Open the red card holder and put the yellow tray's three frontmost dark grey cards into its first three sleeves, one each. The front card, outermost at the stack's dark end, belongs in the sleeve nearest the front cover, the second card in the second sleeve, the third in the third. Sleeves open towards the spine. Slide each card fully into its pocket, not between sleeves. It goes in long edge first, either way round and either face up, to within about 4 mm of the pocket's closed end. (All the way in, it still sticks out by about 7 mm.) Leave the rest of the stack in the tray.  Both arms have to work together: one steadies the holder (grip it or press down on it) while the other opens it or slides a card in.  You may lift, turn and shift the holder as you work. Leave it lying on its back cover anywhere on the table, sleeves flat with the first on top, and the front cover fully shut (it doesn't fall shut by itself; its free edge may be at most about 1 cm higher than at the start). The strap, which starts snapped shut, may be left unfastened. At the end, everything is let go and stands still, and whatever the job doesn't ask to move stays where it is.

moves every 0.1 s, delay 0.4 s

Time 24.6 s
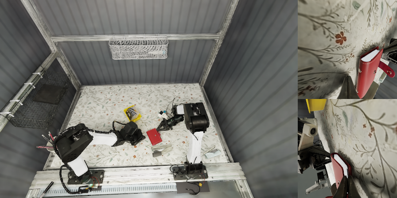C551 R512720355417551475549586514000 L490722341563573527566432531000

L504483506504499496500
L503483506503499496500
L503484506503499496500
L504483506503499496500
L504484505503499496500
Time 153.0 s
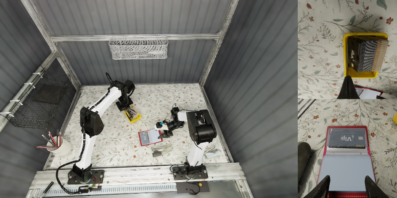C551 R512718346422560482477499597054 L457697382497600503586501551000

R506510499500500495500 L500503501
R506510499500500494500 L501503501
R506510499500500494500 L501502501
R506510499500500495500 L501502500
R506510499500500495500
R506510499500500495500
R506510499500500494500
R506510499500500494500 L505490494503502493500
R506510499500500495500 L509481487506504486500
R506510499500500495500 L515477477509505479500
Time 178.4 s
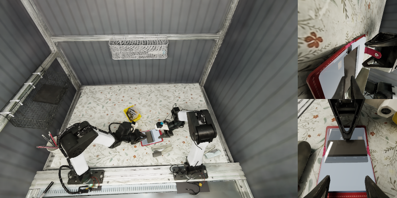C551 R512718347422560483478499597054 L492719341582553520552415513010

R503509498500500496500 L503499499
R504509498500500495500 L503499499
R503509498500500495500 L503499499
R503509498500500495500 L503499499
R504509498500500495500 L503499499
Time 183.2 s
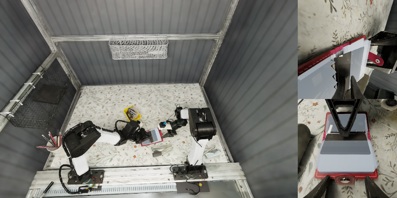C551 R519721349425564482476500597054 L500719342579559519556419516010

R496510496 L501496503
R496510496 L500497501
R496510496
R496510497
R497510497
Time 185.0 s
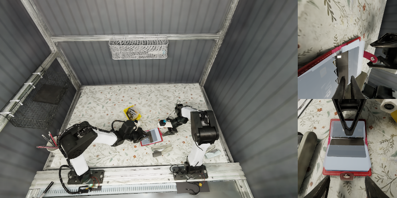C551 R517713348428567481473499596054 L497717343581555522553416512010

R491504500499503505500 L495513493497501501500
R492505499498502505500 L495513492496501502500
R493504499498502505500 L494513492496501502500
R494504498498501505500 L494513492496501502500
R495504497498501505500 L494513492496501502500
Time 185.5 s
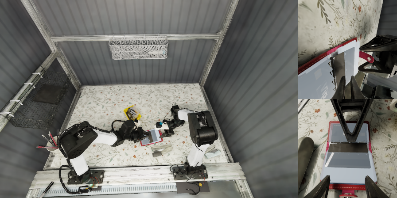C551 R514718347428567482475499597054 L497716343582553523552415511010

R497506498498501504500 L495511493496501502500
R500508498499501503500 L497507496
R500507498 L497506497
R500507498 L497505498
R499508497 L497505498
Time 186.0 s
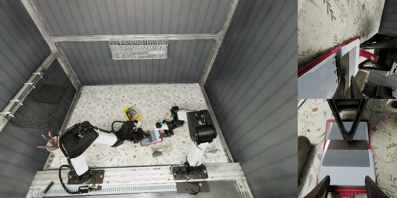C551 R514719347426565482476500597054 L496718342582554521552416512010

R499508497 L497505498
R499508497 L497505498
R499507497 L497505498
R500507497 L499503499
R500508497 L501497502
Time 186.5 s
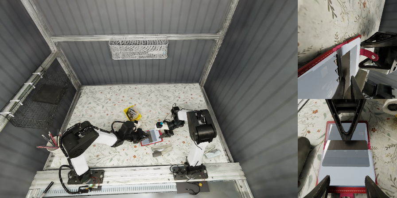C551 R514719347425564482476500597054 L496718342582554521552416512010

R500508497 L501497502
R499508497 L501498502
R499508497 L501498502
R499508497 L501498502
R500508497 L501498502
R500508497 L501498502
R500507497 L501498502
R499508497 L501498502
R499508497 L501498501
R499508497 L501498501
R500508497 L501498501
R500507497 L501498501
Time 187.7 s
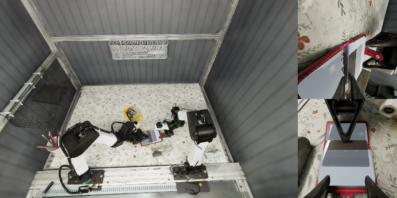C551 R514719347425564482476500597054 L495719341581555520554417514010

R500508497 L501498501
R499508497 L501498501
R499508497 L501498501
R500508497 L501498501
R500508497 L501498501
R500508497 L502499501
R499508497 L503499501
R499508497 L503499500501500499495
R499508497 L503500500501500499495
R500507498 L502500500501501500495
R500508498
R500508498
R500508497
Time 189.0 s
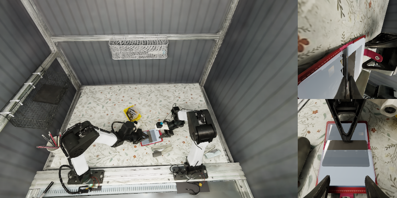C551 R514719347425564482476500597054 L496719341580556520554417514001

R500507497
R500507497
R499508497
R499507497
R500507497
R500508498
R500508498
R500507497
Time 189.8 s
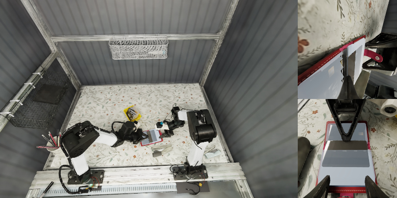C551 R514719347425563482477500597054 L496719342581556520554417513000

R500507497
R500508497 L503499501
R500507497 L506498502
R499507497 L510497503
R499508497 L512496504
R499508497 L513495504
R499507497 L514494504
R498508497 L514494503
R498507497 L515493503
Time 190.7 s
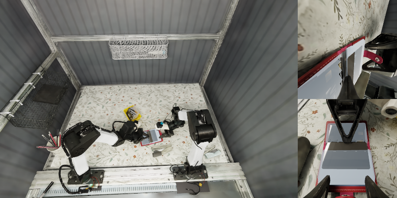C551 R514719347425563483477500597054 L497720342580556520555417513000

R498507497 L513494502
R498507497 L505498501
R498507497 L502501500
R498507497 L501502499498498501500
R498507497 L501503498498498501500
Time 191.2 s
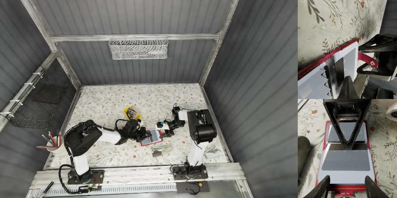C551 R514719348425563483478500597054 L502717344581555520554416511000

R497507497 L500502498
R498507497 L499502499
R498507497 L499502499
R498507497 L499502499
R498507497 L499502499
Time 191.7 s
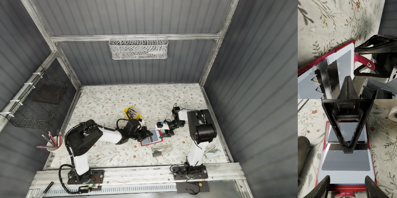C551 R514719348425563483478500597054 L504717344581554520553416511000

R498507497 L499502498
R498507497 L499502499
R498507497 L499502499
R498507497 L498502499
R498507497 L498502499
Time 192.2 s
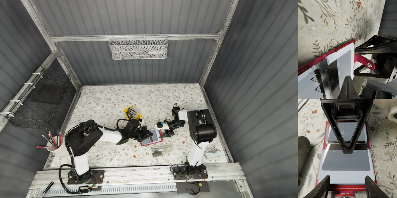C551 R514719348425563483478500597054 L504717344581555521553416512000

R498507497 L499502499
R498507497 L499502499
R498507497 L499501499
R498507497 L499501499
R497507497
R498507497
R498507497
R498507497 L493498497498499508500
R498507497 L486497495496499515500
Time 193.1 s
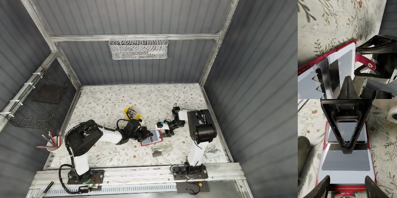C551 R514719348425563483478500597054 L504717344581555521553417513000

R498507497 L482494495495499520500
R498507497 L480492496496500520500
R498507497 L480495495497500519500
R498507497 L483499494498501514500
R498507497 L486501495497501515500
R498507497 L489499497497501517500
R498507497 L494494499499501513500
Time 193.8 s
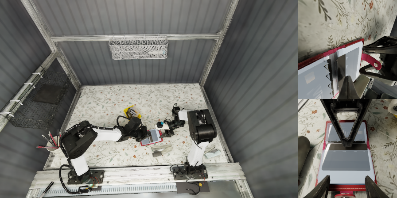C551 R514719348425563483478500597054 L499717343569571518568429519000

R498507497 L494500499499501509500
R498507497 L491510496499501507500
R498507497 L493511497499500505500
R498507497 L496510499500500504500
R498507497 L497508498499501503500
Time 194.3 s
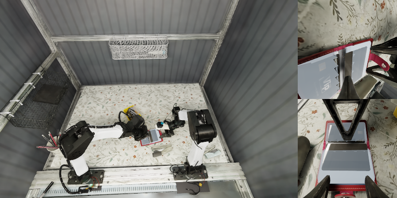C551 R514719348425563483478500597054 L496717342557581515578441521000

R498507497 L497506498
R498507497 L497504499
R498507497 L498503499
R498507497 L498503499
R498507497 L498503499
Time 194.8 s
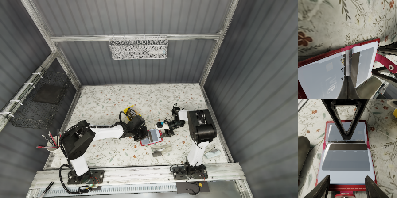C551 R514719348425563483478500597054 L496719342555582515580443521000

R498507497 L499502499
R498507497 L500500500
R498507497
R498507497
R498507497 L503500501
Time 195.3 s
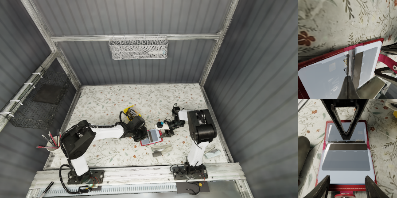C551 R514719348425563483478500597054 L495720341554583514581445521000

R498507497 L505501502
R498507497 L507501503
R498507497 L508500503
R498507497 L510500502
R498507497 L511499502
R498507497 L512497503
R498507497 L512496504
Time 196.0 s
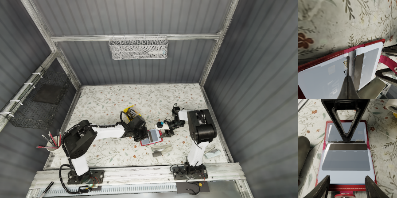C551 R514719348425563483478500597054 L496721342553584513581445520000

R498507497 L512495504
R498507497 L514494504502499498500
R498507497 L517494505502499497500
R498507497 L517493505502499496500
R498507497 L518493505503499495500
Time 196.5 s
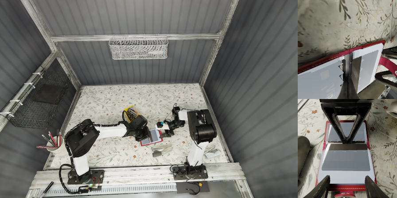C551 R514719348425563483478500597054 L497721342551585511583448521000

R498507497 L519493506503499494500
R498507497 L519493506503499494500
R498507497 L518493506503499494500
R498507497 L518493506503499493500
R498507497 L518493506503499493500
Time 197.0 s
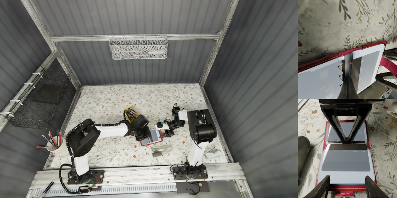C551 R514719348425563483478500597054 L498721342549587512584450521000

R498507497 L518493506504499493500
R498507497 L518493506504499493500
R498507497 L518493506504499493500
R498507497 L518493506504500493500
R498507497 L519491506503500493500
R498507497 L520489506503500493500
R497507497 L521487507504500493500
R498507497 L522486507504500493500
R498507497 L523485507504500493500
R498507497 L524484508504500492500
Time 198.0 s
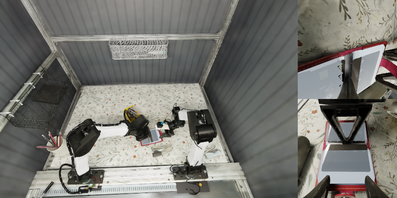C551 R514719348425563483478500597054 L498721343548587511584451522000

R498507497 L524484508504500491500
R498507497 L524484507504500491500
R498507497 L524483507505500490500
R498507497 L523484508505500490500
R498507497 L523484508505500490500
